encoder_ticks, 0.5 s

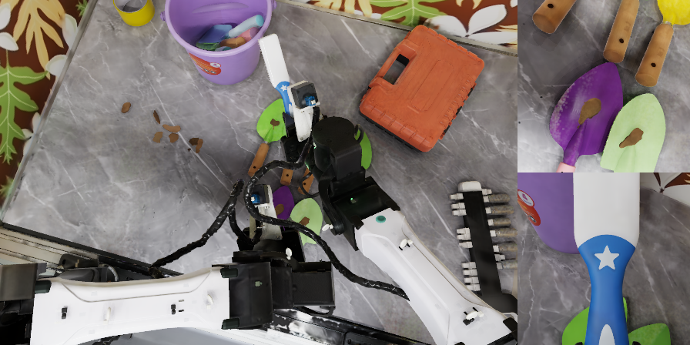R joints 37 100 60 12 0 0, 398 5 151, 69 52 -50, 60 -80 0, 22. L joints -73 100 73 -49 -32 -95, 194 -17 117, 56 -3 -82, 35 -90 27, 46. Camera 146 3 756, 21 6 -98, 25 -97 0
2469,3188,2728,2180,2046,2048,22,1218,3187,2883,1487,1681,969,46

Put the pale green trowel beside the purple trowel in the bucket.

2469,3188,2729,2180,2046,2048,0,1081,3298,2925,1438,1566,930,47
